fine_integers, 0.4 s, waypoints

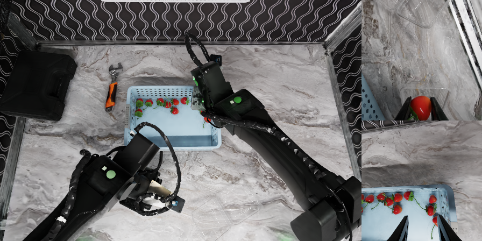R 478 -58 131, 55 9 -83, -4 -99 -13, 39. L 193 87 121, -16 -33 -93, -92 39 2, 24. Camera 179 29 772, 32 -2 -95, -1 -100 2
47818,-5808,13149,-29015,1062,-8688,3943,19254,8744,12054,15511,-23364,2750,2450

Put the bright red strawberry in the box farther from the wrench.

47765,-2941,12158,-29409,927,-7347,3817,17633,9556,12899,15038,-23346,3106,1932
